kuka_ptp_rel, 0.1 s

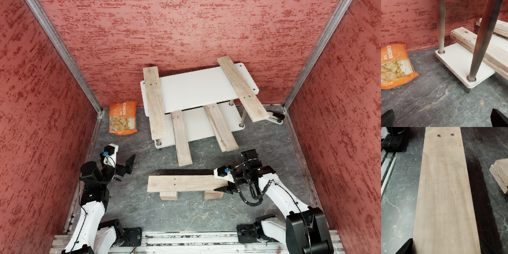R joints 12 70 34 -33 -57 -65, 190 -123 133, 2 86 -52, 100 -2 0, 61. L joints 13 53 20 14 33 10, 314 280 190, 89 -37 -27, -38 -93 1, 93. Camera -99 -18 1005, 56 0 -83, -3 -100 -2

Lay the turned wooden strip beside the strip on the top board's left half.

R: PTP_REL {A1 -0.54, A2 -2.20, A3 1.38, A4 -2.84, A5 -0.71, A6 0.76}
R: GRIP(47.4)
L: GRIP(92.6)
